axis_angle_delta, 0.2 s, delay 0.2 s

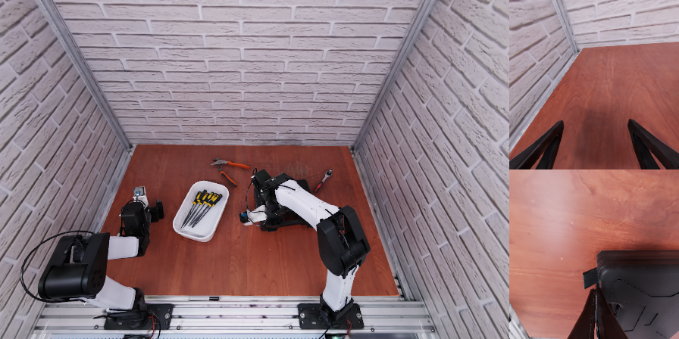R 289 -125 79, 0 0 -100, 99 15 0, 0. L 375 369 69, 85 30 -42, 25 -95 -17, 85. Camera -104 -48 901, 62 -1 -79, 0 -100 2

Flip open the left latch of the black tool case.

right position: -1.1 -0.4 -2.5; rotation: -0.67 0.54 -0.50 1.0
left position: 0.0 0.0 0.0
